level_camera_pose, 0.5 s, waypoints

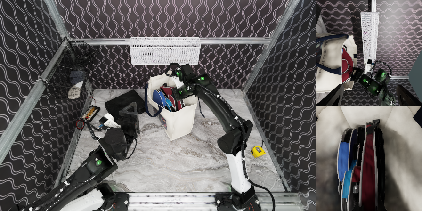R 99 648 604, -24 83 51, 91 0 42, 12. L -98 526 400, 21 1 98, 1 -100 1, 83. Camera 892, 0 77 63, 100 0 0
R525662401476583551591500542012 L476632350521501598501400501083

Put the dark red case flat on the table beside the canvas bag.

R524633404465558574590500543008 L476631350520501598501400501082
